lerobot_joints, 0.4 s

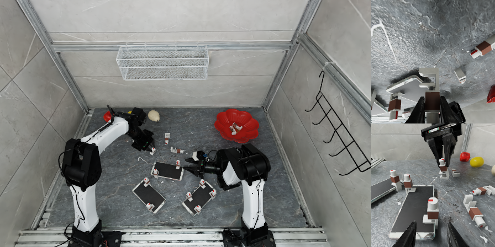R joints 16 120 29 77 -61 -12, 311 -64 58, 21 97 -12, 98 -21 0, 39. L joints -19 118 96 -61 22 -73, 384 111 88, -1 -39 -92, 80 -55 23, 17. Camera -122 -57 879, 65 0 -76, -1 -100 0
{"right_j1.pos": 16.3, "right_j2.pos": 120.5, "right_j3.pos": 29.0, "right_j4.pos": 77.4, "right_j5.pos": -61.1, "right_j6.pos": -12.5, "right_grip.pos": 42, "left_j1.pos": -18.7, "left_j2.pos": 117.5, "left_j3.pos": 95.9, "left_j4.pos": -61.4, "left_j5.pos": 21.9, "left_j6.pos": -72.8, "left_grip.pos": 18}

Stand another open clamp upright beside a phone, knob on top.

{"right_j1.pos": 16.3, "right_j2.pos": 120.4, "right_j3.pos": 29.0, "right_j4.pos": 77.4, "right_j5.pos": -61.1, "right_j6.pos": -12.5, "right_grip.pos": 43, "left_j1.pos": -15.6, "left_j2.pos": 128.6, "left_j3.pos": 102.1, "left_j4.pos": -62.2, "left_j5.pos": 39.7, "left_j6.pos": -90.2, "left_grip.pos": 0}
